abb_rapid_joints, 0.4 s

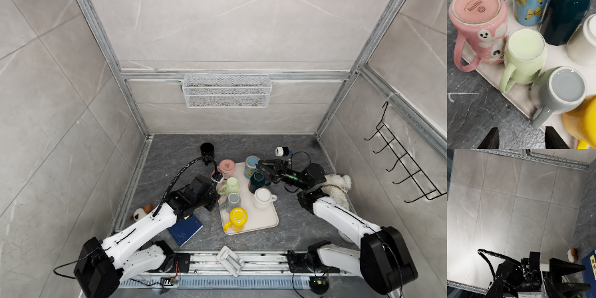R joints 18 70 34 46 -50 88, 290 -82 304, 37 92 11, 19 4 -98, 35. L joints -40 63 44 -30 0 -2, 236 103 153, 50 -43 -75, -63 -78 2, 42. Camera -116 68 891, 64 0 -77, 0 -100 0
T_ROB_R: MoveAbsJ [17.6,70.2,33.8,45.9,-50.1,87.6], vmax, fine, tool0;
T_ROB_R: g_MoveTo 34.6;
T_ROB_L: MoveAbsJ [-40.3,62.5,43.7,-29.8,-0.5,-1.6], vmax, fine, tool0;
T_ROB_L: g_MoveTo 41.9;

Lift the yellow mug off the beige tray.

T_ROB_R: g_MoveTo 33.8;
T_ROB_L: MoveAbsJ [-50.1,52.6,33.2,-28.1,-1.8,-3.0], vmax, fine, tool0;
T_ROB_L: g_MoveTo 42.5;
